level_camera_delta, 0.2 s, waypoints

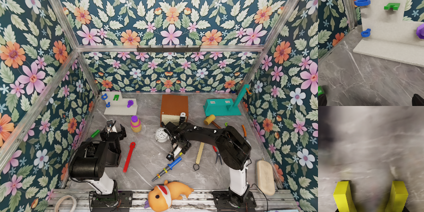R 130 874 390, 12 98 13, -74 0 67, 54. L -291 798 485, -32 25 92, 95 6 31, 93. Camera 889, 0 77 64, 100 1 0

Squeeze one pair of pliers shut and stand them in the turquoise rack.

R500500500500500500458 L500500500
